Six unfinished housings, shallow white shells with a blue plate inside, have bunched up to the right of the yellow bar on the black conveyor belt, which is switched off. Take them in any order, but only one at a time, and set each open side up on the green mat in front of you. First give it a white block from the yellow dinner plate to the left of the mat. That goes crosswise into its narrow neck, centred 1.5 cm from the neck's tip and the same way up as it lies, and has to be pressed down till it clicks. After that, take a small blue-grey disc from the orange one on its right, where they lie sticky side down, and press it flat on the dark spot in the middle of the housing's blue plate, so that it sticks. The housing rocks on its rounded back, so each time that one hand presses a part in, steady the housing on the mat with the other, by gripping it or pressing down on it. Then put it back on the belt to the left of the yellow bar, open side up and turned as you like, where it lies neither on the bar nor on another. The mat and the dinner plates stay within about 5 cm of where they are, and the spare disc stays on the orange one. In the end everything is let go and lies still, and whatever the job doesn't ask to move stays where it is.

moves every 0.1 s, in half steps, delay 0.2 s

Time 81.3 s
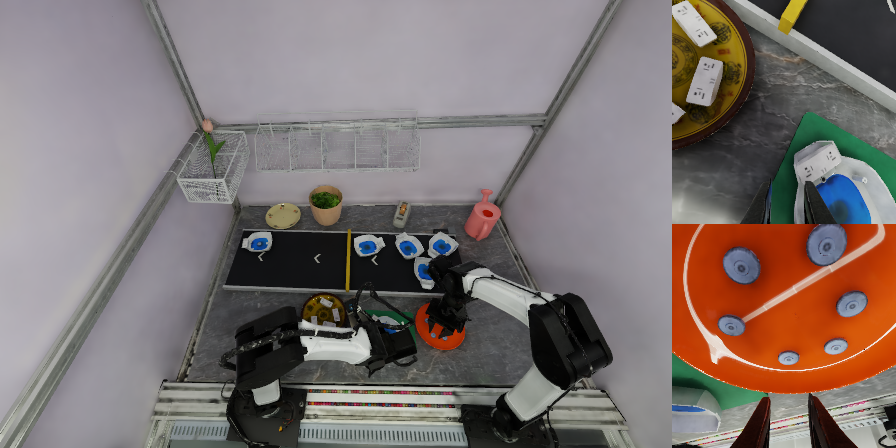C550 R569716319482595475582500442025 L515712324496575566589473536021

hold
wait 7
R501516498 L512504491500504496500
R500532500502500501500 L523506483499508493500
R501540498500500500500 L521508482499508493500
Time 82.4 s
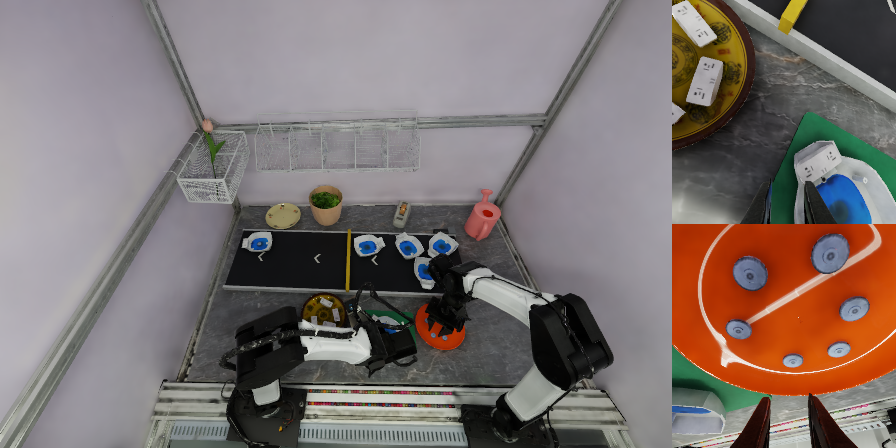C550 R568715320482595476581501442025 L515712324496575566589473536021

R503548490 L519508485498506495500
R504540488 L515516494498504495500
R504532488 L515524497
R505526491496498498500 L512528499
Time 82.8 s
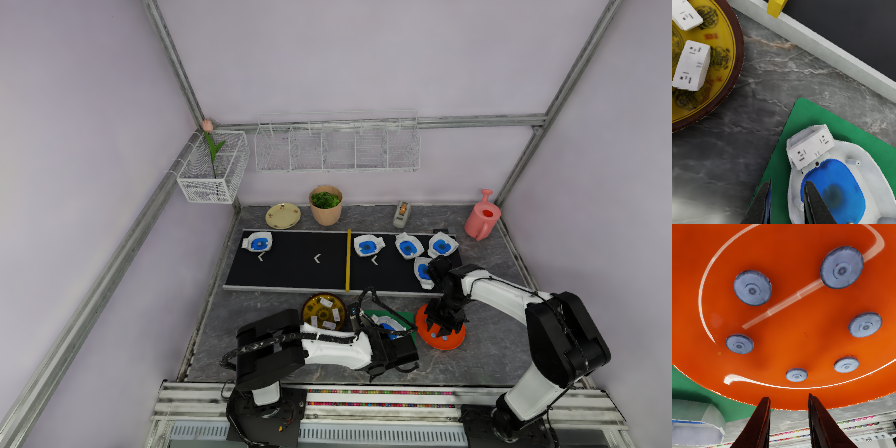C550 R568719320481596477581502442025 L517713321500575566590471532021

R506528489 L512526499
R507528488493498496500 L510520499
R508528486493498496500 L512518499
R508524486495500497500 L511516501
